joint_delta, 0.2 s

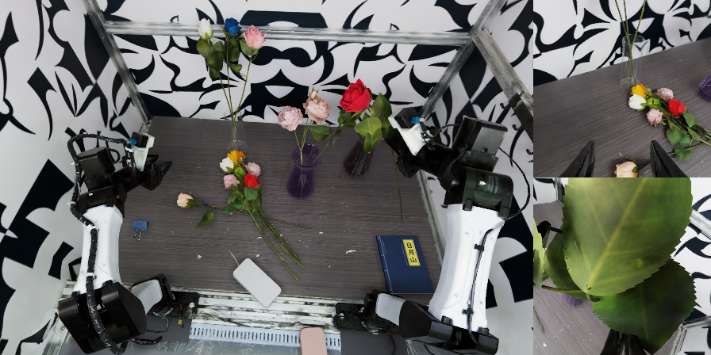R joints -13 73 100 -61 -39 -46, 325 -264 420, 77 47 -44, 63 -69 36, 3. L joints 24 64 56 -26 42 26, 338 325 263, 82 -39 -42, -43 -90 0, 46. Camera -121 -2 928, 54 3 -84, 6 -100 1

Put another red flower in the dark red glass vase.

R508522533640496607497 L500500500500500500499
